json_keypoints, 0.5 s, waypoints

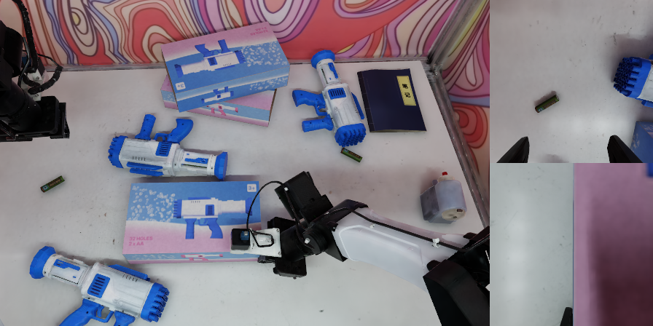R 238 -70 20, -1 52 -86, 100 -1 -1, 2. L 446 335 157, 20 1 -98, 8 -100 0, 65. Camera 20 -17 795, 49 -3 -87, -3 -100 2
{"right": {"points": [238.8, -132.2, 123.3, 226.9, -70.4, 20.6, 248.6, -70.5, 20.4]}, "left": {"points": [422.0, 333.3, 274.6, 449.3, 292.5, 157.2, 442.9, 377.0, 156.9]}}

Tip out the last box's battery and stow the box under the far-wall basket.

{"right": {"points": [231.0, -125.4, 191.7, 214.0, -54.5, 95.9, 234.0, -53.8, 94.9]}, "left": {"points": [421.9, 333.3, 274.6, 449.1, 292.3, 157.2, 442.7, 377.2, 156.9]}}
